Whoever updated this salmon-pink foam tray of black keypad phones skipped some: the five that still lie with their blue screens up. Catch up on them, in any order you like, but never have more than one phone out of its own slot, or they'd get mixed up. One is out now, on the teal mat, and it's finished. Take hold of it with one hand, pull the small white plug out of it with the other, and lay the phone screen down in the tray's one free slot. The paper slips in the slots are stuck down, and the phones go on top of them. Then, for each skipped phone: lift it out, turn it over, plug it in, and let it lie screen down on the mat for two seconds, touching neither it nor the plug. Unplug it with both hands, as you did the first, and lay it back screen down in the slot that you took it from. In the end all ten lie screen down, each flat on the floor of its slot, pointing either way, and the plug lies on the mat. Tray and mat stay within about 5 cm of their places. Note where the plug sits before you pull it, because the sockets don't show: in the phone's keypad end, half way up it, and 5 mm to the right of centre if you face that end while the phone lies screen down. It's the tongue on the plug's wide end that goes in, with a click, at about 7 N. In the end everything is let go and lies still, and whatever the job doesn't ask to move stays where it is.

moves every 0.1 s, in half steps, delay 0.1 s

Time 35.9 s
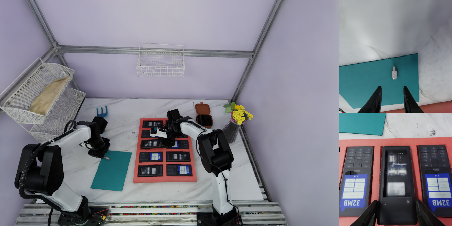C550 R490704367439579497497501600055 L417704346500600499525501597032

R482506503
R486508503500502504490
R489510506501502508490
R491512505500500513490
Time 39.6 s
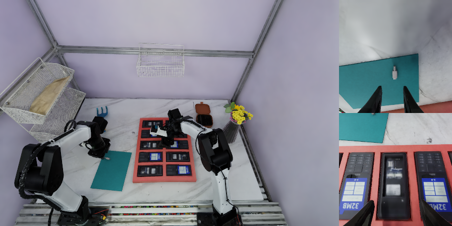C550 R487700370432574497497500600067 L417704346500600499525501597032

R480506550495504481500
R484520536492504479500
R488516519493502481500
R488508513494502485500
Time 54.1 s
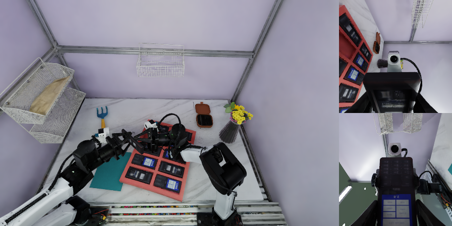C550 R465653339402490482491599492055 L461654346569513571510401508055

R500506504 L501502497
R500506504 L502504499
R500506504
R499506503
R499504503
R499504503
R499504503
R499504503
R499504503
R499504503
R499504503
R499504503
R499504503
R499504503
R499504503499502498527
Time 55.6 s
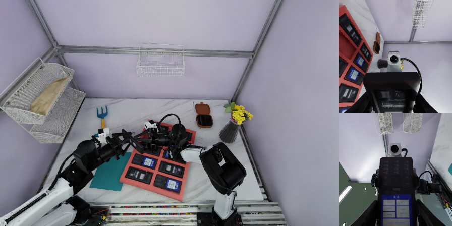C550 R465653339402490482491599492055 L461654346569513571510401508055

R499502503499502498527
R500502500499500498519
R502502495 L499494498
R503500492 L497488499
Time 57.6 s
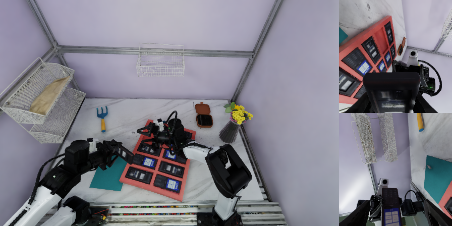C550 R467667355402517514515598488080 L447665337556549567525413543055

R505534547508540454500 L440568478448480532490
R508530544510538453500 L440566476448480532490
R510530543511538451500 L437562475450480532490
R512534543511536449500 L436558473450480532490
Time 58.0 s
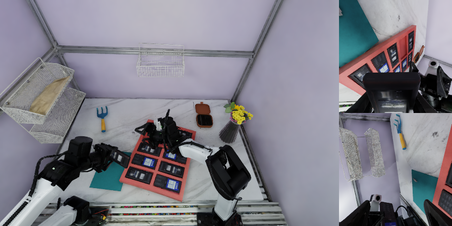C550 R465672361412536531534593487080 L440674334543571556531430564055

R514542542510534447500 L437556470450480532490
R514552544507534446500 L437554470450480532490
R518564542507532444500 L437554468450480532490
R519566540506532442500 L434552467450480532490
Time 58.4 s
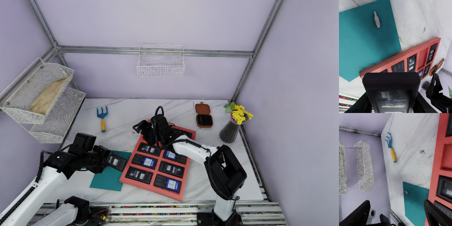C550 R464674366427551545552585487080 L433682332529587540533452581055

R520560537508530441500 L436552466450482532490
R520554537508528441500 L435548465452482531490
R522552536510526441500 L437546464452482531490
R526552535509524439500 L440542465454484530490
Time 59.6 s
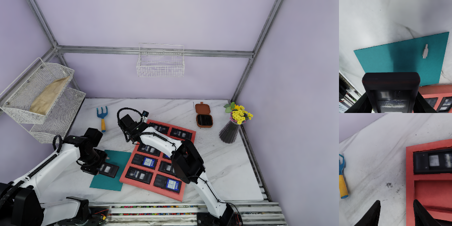C550 R461692383493573567593530478048 L419696326502600503528496596055

R537532507506512453500 L491502486491496505490
R538528505504510460500 L494502489494498502490
R530524510506510464500 L498502494
R527524505503508469500
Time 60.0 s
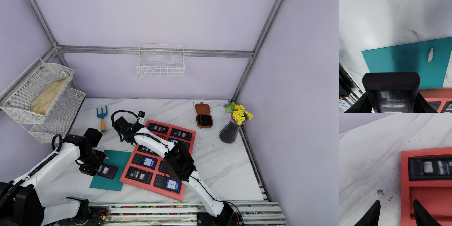C550 R462695385508571570596514475048 L417696324499600499526501597055

R526526501503506473500
R526526496502506478500
R521524499504506481500
R518528502504506481500
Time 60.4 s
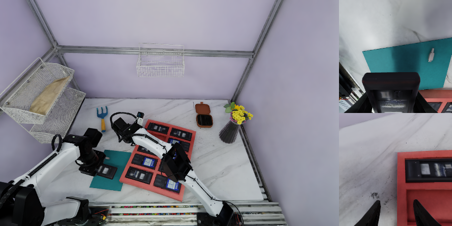C550 R463697386514570570596507474048 L417696324499600499525501597055

R517528500503506484500
R517522500503504486500
R518512497502504489500
R516510498502504489500
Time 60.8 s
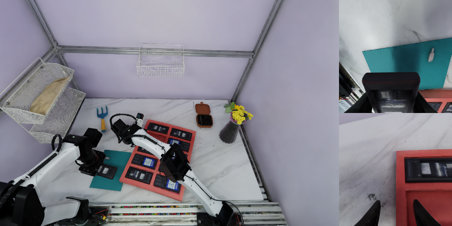C550 R463700386516569570597504474048 L417696324499600499525501597055

R516510498503506490500
R516508498503506490500
R514510497503504490500
R510510498502504493500
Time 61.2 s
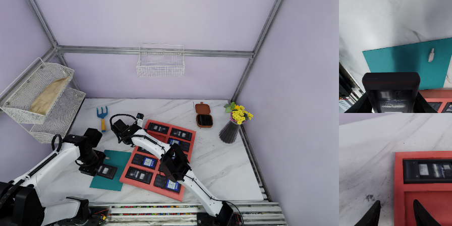C550 R464700386518568571596502473048 L417696324499600499525501597055

R507512497
R506512498
R502506499
hold
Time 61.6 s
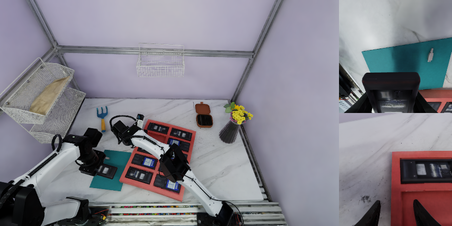C550 R465701386521567571596499472048 L417696325499600500525501597055

hold
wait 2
R496508501
R494520502
R494528502
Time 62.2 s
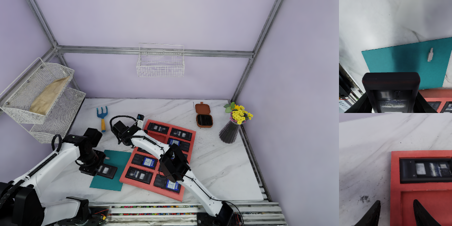C550 R465702386522567571596499472048 L417696325500600500525500597055

R494534502
R494532500
R494528502
R494518502
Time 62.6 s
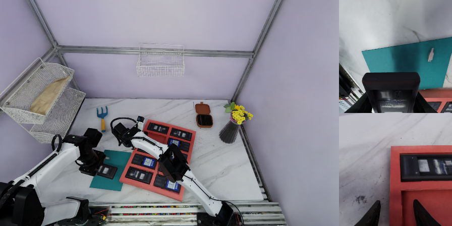C550 R465706386522567570596498472048 L417696324500600500525501597055

R494512502
R494506502
R496506501
R496506501499500503460
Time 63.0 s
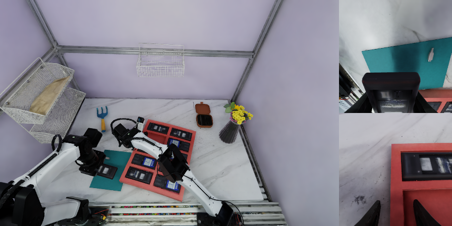C550 R465707386522567571596499472048 L417696324500600500525501597055

R498504501499500503460
R497504499499500503480
R497504499499500503488
R497504499499500503488
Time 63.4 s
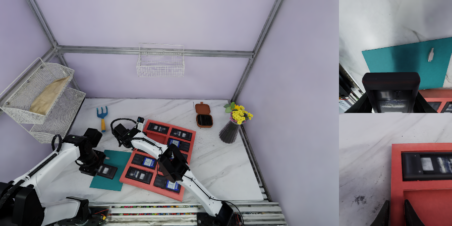C550 R465707386522567571596499472021 L417696324500600500525501597055

R498504501499500503488
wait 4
R498496501501500502490
R497490503
R497482503503500503490
R496472506506500504490
R495468508506498504490
R493462509508498505490
R491462510508492505490
R490460512508488505490
R486460514508484505490
R482460515506480504490
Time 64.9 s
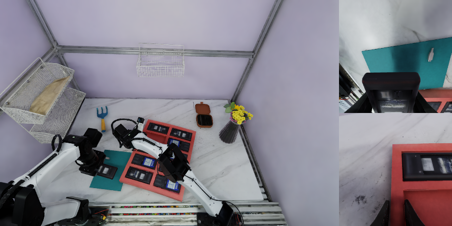C550 R465707386520566572596500473021 L417696324500600500525501597055

R480460516505476502490
R480460514503474501490
R477458513502470499490
R477458513501468497490
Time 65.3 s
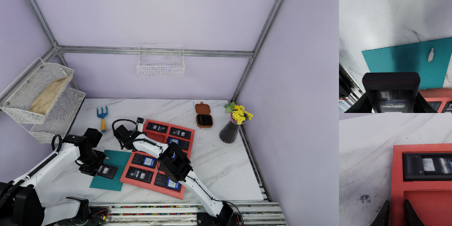C550 R463707386515565575597503478021 L417696324500600500526501597055

R480458514499466498490
R480458514499466496490
R482456513499464496490
R482456513499464496490
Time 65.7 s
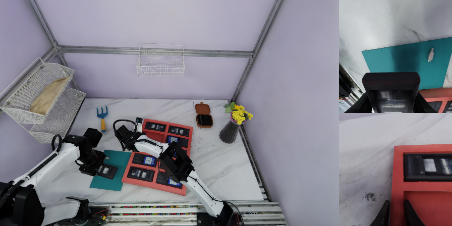C550 R461708387508564577599504486021 L417696324500600500526501597055

R485458512499466496490
R483456513499470496490
R486462508499474496490
R487468505497476497490
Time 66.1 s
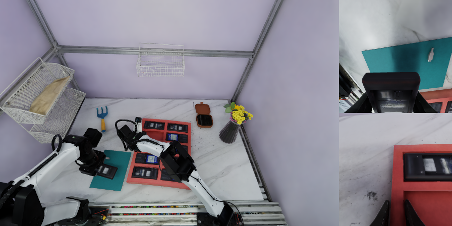C550 R460708388503564577600503494021 L417696324500600500526501597055

R490474502497480497490
R492480501496482495490
R494480500496482495490
R494484500496482495490
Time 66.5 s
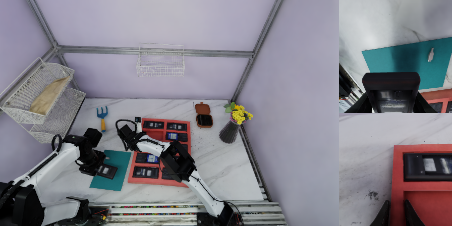C550 R460708388501564577600503496021 L417696324500600500526501597055

R495490498493482494490
R495490498493482494490
R495490498493482494490
R495490498493482494490
R495488498493482494490
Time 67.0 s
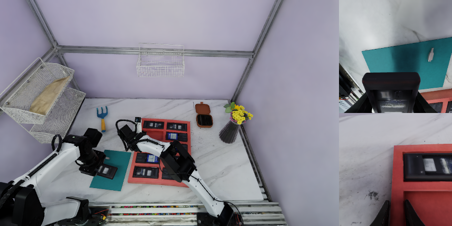C550 R460708388501564577600503497021 L417696324500600500526501597055

R495490498493482494490
R495490498493482494490
R495490498493482494490
R495490498493482494490
R490478497496480495490
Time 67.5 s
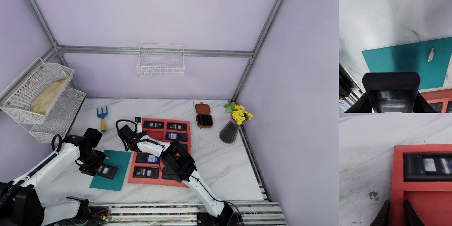C550 R460708388501564577600503497021 L417696324500600500526501597055

R484468497499476496490
R480454497499472498490
R475442497502468499490
R471432496504468500490
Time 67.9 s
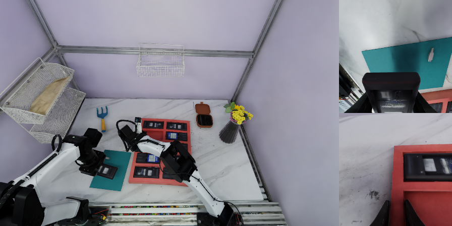C550 R459708388498564577600503499021 L417696324500600500526501597055

R469422497507468502490
R471422502508472503490
R476422505508478503490
R487430511508486505490
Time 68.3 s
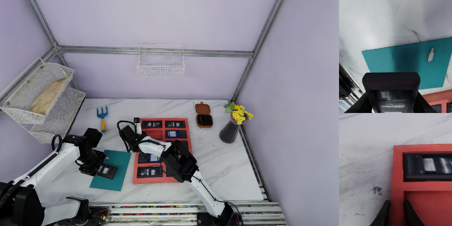C550 R458708387493564576600502507021 L417696324500600500526501597055

R497438514508494505490
R506444515508500505490
R510450515508502503490
R508452514506502504536
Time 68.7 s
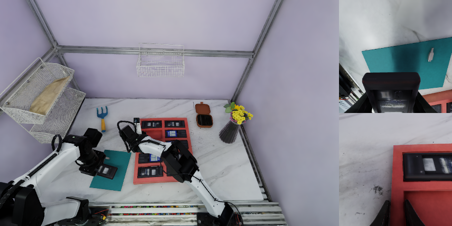C550 R458708387493564576600502508021 L417696324500600500526501597055

R508452514506502504536
R508452514506502504525
R508450514506502504500
R508450514506502504500
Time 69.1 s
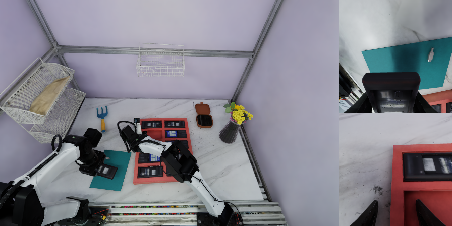C550 R458708387493564576600502507055 L417696324500600500526501597055

R508450514506500504500
R505452513506500504500
R501456508506500504500
R499456503
R497462499
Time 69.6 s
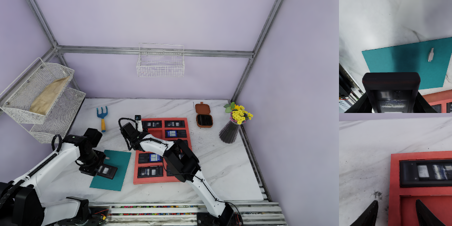C550 R459703389492563578600505506055 L417696324500600500526501597055

R499460496
R499456496
R498450488501494497525
R498448477501488497525
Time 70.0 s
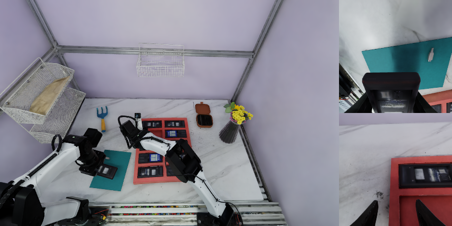C550 R460698388492563577600504506061 L417696324500600500526501597055

R498462454499476498514
R499484434498466494500
R495504419495456493500
R481508411499448496500
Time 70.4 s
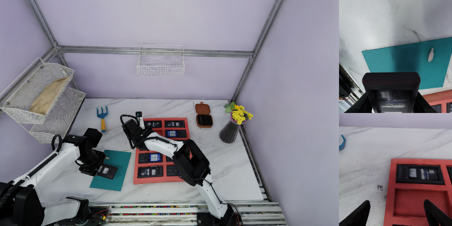C550 R464691382487564576599503515080 L417696324500600500526501597055

R471506430500458500500
R469500430503456501500
R468496427503452503500
R478502436501460502500
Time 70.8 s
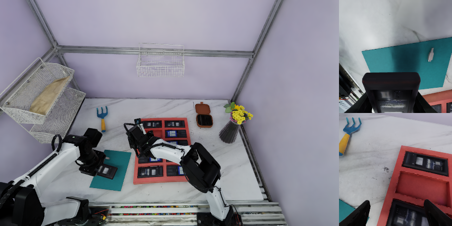C550 R464692370474566570594500535080 L417696324500600500526501597055

R476500430501458502500
R474498424501454502500
R478506431500460500500
R476504426500456500500 L506512504
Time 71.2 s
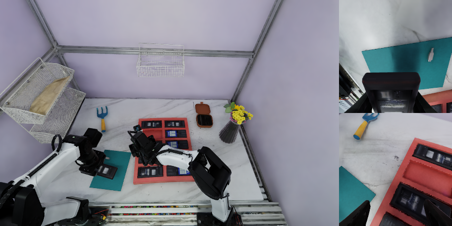C550 R465692360462567563586500551080 L417696324500600500526501597055

R476504419501452502500 L511526507
R480508431500460500500 L512526508
R479506422500456500500 L516538513
R478504419500452500500 L520544520
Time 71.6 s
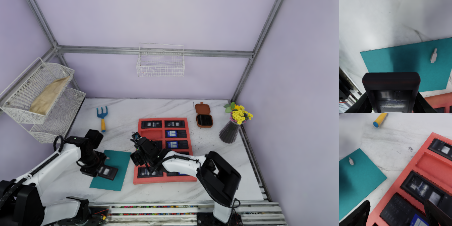C550 R465693349452568555575500566080 L418699324500600499526501597055

R485508427498460501500 L519540516
R485506420497456499500 L520540518
R483508415497454499500 L521542522504498500490
R484510425497460499500 L520536518
